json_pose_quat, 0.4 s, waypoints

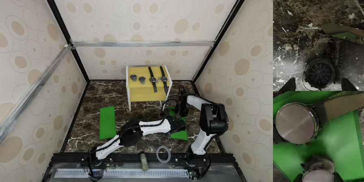R 318 -299 38, -1 0 -100, -47 -88 1, 39. L 195 -140 38, 33 7 -94, 7 -100 -5, 61. Camera -119 53 876, 64 0 -77, 0 -100 1
{"right": {"position": [0.318, -0.299, 0.038], "rotation": [0.001, 0.970, -0.244, -0.007], "gripper": 0.039}, "left": {"position": [0.195, -0.140, 0.038], "rotation": [0.031, -0.985, -0.028, -0.167], "gripper": 0.061}}

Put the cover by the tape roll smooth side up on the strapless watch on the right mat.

{"right": {"position": [0.314, -0.299, 0.030], "rotation": [0.001, 0.970, -0.244, -0.008], "gripper": 0.035}, "left": {"position": [0.199, -0.142, 0.023], "rotation": [0.029, -0.985, -0.029, -0.167], "gripper": 0.062}}
